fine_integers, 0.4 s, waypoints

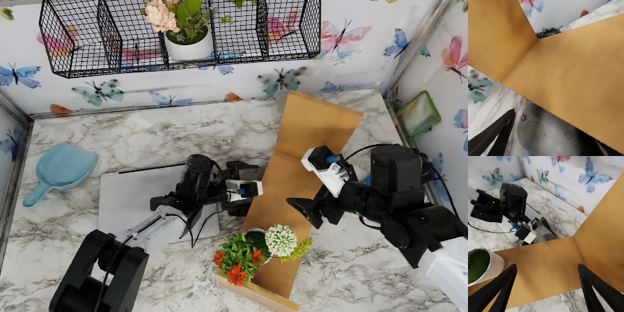R 372 -174 192, 56 60 -58, 73 -69 0, 93. L 443 -91 41, 18 -91 -36, -90 0 -44, 92. Camera 151 1 767, 47 -6 -88, -12 -99 0
37229,-17395,19199,-23012,-9925,-11876,9260,44274,-9098,4101,13403,-18161,13983,9196

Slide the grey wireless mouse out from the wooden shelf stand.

37221,-17397,19193,-23012,-9925,-11876,9260,44739,-8817,4161,13654,-18059,14043,9228
